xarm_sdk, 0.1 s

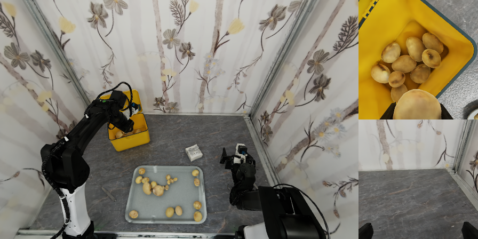R 366 -327 131, 98 -10 -15, -10 -100 1, 95. L 474 226 173, 33 -7 -94, -48 -87 -11, 44. Camera -44 -50 803, 68 0 -73, 1 -100 1
right.set_servo_cartesian([366.3, -326.8, 130.9, 175.5, -81.3, -1.1])
right.set_gripper_position(848)
left.set_servo_cartesian([474.5, 226.4, 173.2, -173.3, -18.8, -31.2])
left.set_gripper_position(393)

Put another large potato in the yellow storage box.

right.set_servo_cartesian([366.3, -326.9, 131.1, 175.5, -81.4, -1.1])
right.set_gripper_position(850)
left.set_servo_cartesian([514.9, 242.0, 176.0, -174.6, -23.0, -24.2])
left.set_gripper_position(349)
